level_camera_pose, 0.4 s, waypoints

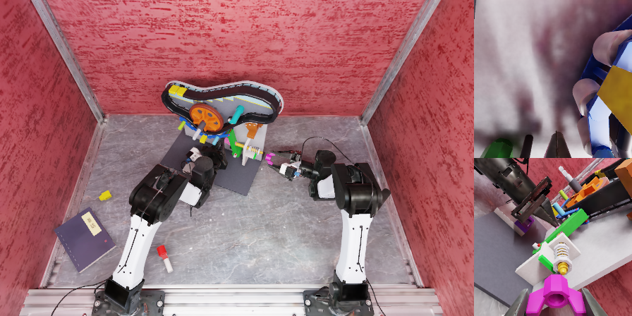R 155 857 591, -94 2 35, 22 -75 62, 45. L -35 860 664, 29 0 96, -33 -94 10, 0. Camera 962, 2 82 57, 100 -3 0
R539714398406502535522425562045 L491715416529500596467406510000

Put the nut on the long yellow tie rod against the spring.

R539714400407501537523423559001 L491715416529500596466406510000
